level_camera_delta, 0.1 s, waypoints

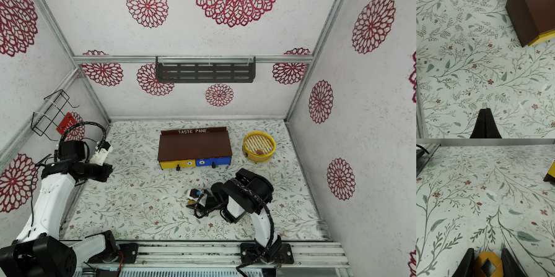R -92 874 344, -91 39 17, 17 -2 98, 29. L -419 702 413, 14 85 50, 96 0 -26, 0. Camera 894, -1 77 64, 100 1 0

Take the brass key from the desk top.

R503509497498501498489 L500501499501500500500
